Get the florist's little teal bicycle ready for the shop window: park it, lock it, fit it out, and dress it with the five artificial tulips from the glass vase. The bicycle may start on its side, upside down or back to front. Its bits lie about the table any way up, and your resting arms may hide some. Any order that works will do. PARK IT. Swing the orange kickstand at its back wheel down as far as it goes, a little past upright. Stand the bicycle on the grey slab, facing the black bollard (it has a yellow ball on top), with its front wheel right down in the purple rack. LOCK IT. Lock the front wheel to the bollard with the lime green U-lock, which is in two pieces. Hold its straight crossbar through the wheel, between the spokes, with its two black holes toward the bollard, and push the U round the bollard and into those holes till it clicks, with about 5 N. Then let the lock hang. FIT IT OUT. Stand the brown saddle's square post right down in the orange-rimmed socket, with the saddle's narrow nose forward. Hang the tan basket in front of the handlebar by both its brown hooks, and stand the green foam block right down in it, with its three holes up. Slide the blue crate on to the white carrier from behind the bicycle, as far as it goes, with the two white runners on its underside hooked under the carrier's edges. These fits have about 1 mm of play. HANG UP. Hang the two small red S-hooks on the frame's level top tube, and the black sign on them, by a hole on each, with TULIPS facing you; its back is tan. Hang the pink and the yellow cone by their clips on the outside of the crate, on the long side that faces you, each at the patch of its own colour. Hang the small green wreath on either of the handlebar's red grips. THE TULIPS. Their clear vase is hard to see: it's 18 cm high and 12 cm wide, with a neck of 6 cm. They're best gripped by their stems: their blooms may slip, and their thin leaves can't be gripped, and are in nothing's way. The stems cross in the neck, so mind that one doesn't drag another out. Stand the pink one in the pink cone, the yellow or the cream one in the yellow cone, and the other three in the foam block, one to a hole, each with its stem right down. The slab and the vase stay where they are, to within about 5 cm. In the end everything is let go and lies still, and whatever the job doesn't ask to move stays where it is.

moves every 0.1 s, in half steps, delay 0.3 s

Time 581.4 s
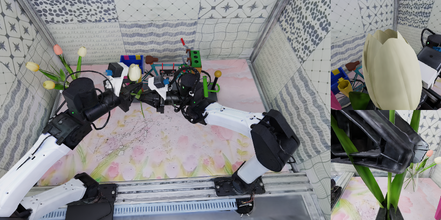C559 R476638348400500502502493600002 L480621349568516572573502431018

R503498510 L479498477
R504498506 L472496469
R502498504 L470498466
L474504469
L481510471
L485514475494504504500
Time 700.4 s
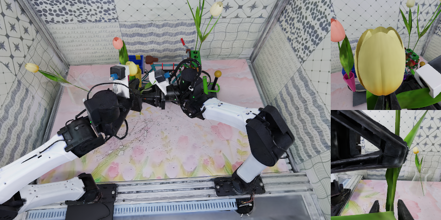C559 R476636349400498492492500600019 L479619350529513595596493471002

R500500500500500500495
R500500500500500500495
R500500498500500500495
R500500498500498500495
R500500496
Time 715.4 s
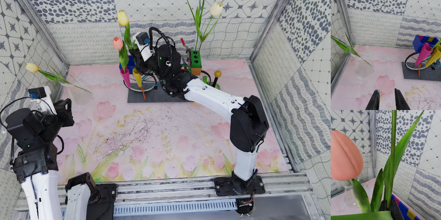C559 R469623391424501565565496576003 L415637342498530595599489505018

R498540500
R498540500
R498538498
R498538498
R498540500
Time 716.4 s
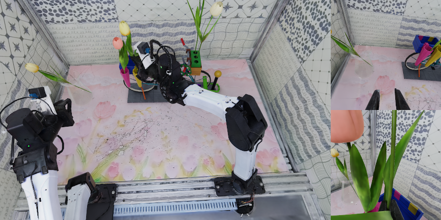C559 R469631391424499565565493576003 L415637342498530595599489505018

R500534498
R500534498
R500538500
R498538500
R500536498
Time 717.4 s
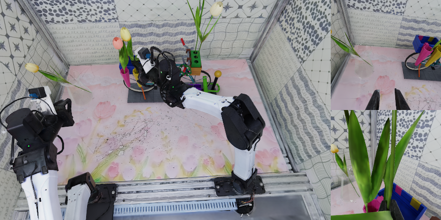C559 R469637391424499565565492576003 L415637342498530595599489505018

R500522500
R500514500
R500504500
hold
hold
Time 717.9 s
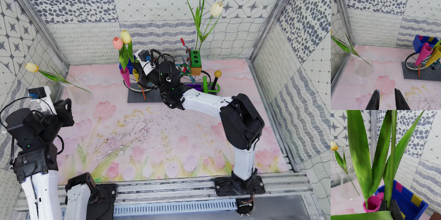C559 R469639391424499565565492576003 L415637342498530595599489505018

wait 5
R500506500
R500510502
R500510502
R500510502
R500510502
R500510502
R500510502
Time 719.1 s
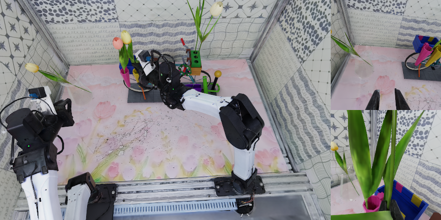C559 R469639391424499565565492576003 L415637342498530595599489505018

R500508502
R500508502
R500508502
R500508502
R500508502
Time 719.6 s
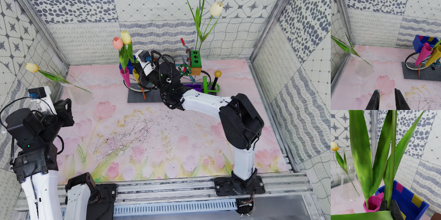C559 R469639391424498564564492576003 L415637342498530595599489505018

R500508500
R500508500
R500508500
R500508500
R500508500500500498521
R500508500500500500521
R500504500500500500515
R500482496
R500462494506500506500
R500458494506500508500
R509460488506500508500
R517460485506500508500
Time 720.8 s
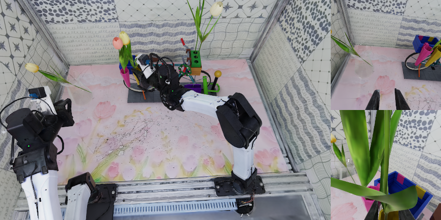C559 R469646391424504565564492576022 L415637342498530595599489505018

R525462479506500506500
R529464473506500506500
R529464471508500506500
R527466475508500508500
R525470479506500506500
R523470481506500506500
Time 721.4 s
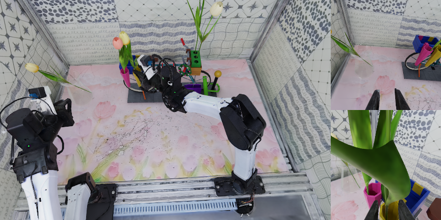C559 R471645389424504565564492576022 L415637342498530595599489505018

R523470483506500506500
R523470483506498506500
R521470483506498506500
R517472485506498506500
R513472489506498506500
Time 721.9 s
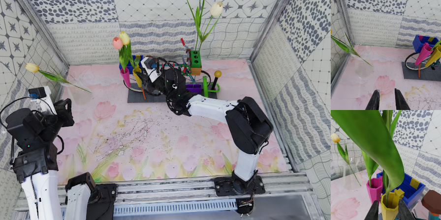C559 R475645386424503565565492576022 L415637342498530595599489505018

R507472490506498506500
R507474490506498506500
R507474490506498506500
R507474490506498506500
R504474492506498506500
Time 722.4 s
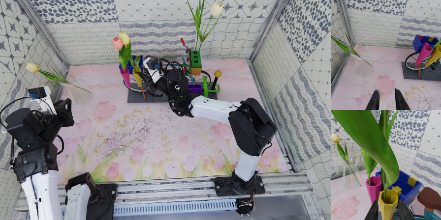C559 R477644385424503565565492576022 L415637342498530595599489505018

R502480496
R500492498
hold
R500508502
R500506502
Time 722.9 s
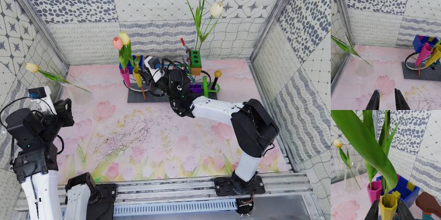C559 R477640384424498565565491576022 L415637342498530595599489505018

R500506502
R500506502
R498506500
R500506500
R500506500
R498504500
R498502500
R498502500
R521504483 L483506521502486496500
R542504466 L466514542502470492500
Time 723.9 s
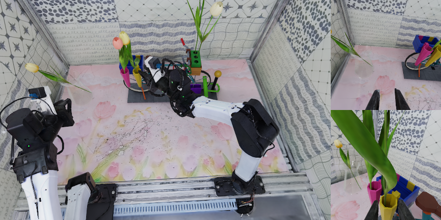C559 R478641384424498565565491576022 L415637342498530595599489505018

R566496457494504498500 L455518554503462490508
R578472458492508502500 L447514555503458488508
R580464464490510501500 L442504547507458490505
R582478466484510499500 L444496543508458490505
R582502470476512495500 L450496543510460493505
R582518472472512493500 L452500544508462492500
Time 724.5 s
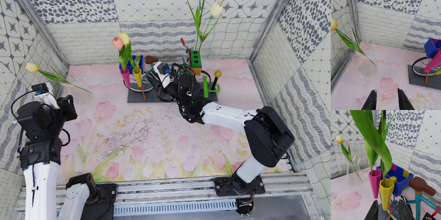C559 R488641377425501566566493575022 L411642350487532594597484519025

R582522470470512490500 L452500544508462490500
R584522470468512490500 L450500543508460490500
R582522468468512490500 L454496542510460491500
R582524466468512490500 L454486542512460493500
R582530464468510490500 L452478544514460493500
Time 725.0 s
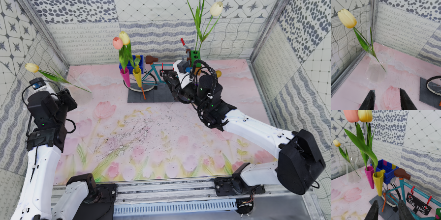C559 R505635370430507571571500570022 L403646359469534588589480540030

R582534464466510490500 L452472546514462493500
R580534462466508490500 L454474544514462493500
R578532460464508490500 L456478544514462493500
R576528458466506490500 L456484544512462493500
R576518458466506492500 L456488544512462493500
